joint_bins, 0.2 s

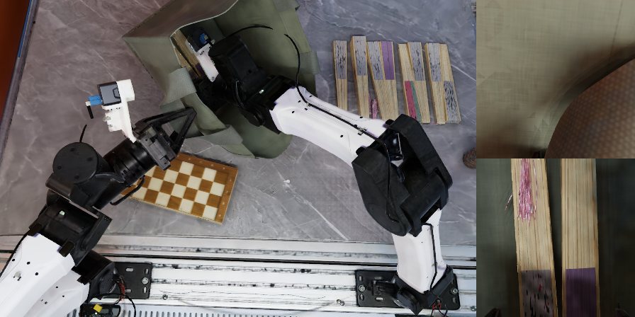R joints 45 124 91 -6 -2 2, 416 112 92, 53 56 -63, 70 -71 -4, 72. L joints -26 43 23 19 19 -50, 254 118 252, 71 -71 -3, -43 -46 77, 18. Camera -2 22 817, 31 2 -95, 3 -100 -1

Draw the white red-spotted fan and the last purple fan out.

128 128 128 128 128 128 196 128 128 128 128 128 128 0
